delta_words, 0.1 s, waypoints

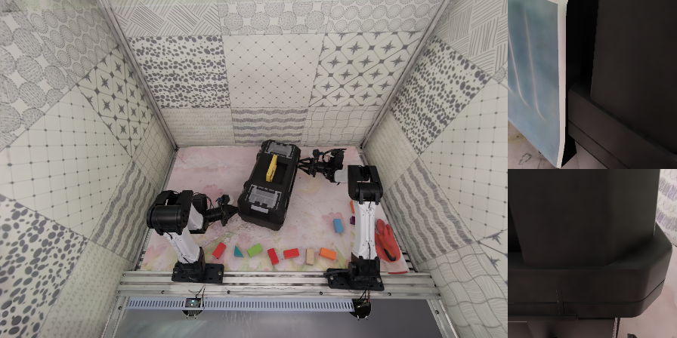R 230 828 674, -94 11 32, 32 0 95, 35. L -91 837 414, 90 26 34, 37 -7 -92, 0. Camera 895, -2 79 61, 100 2 0

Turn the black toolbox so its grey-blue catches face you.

R left 34 down 3 away 27 tipnear 1 ccw 2 close 1 L right 55 near 39 tipaway 3 cw 9
